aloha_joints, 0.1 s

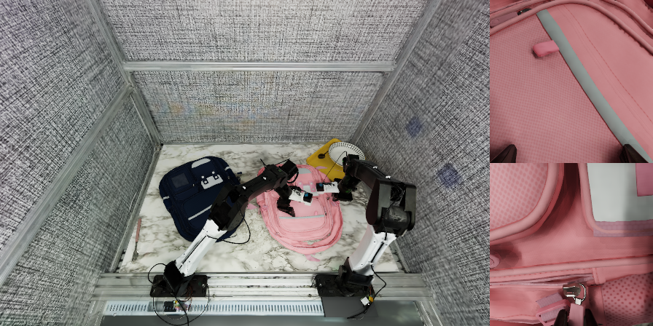R joints -11 111 77 -56 -5 -94, 351 -359 46, 4 8 -100, 99 -13 3, 12. L joints -46 148 130 -56 37 67, 304 -169 46, -29 -56 -78, -87 49 -3, 76. Camera -127 65 886, 64 0 -77, 0 -100 0
[-0.808, 2.590, 2.274, -0.979, 0.640, 1.175, 0.82, -0.199, 1.932, 1.348, -0.971, -0.091, -1.649, 0.13]

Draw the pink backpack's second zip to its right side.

[-0.806, 2.618, 2.245, -0.990, 0.604, 1.164, 0.82, -0.188, 1.985, 1.425, -1.007, -0.089, -1.712, 0.00]
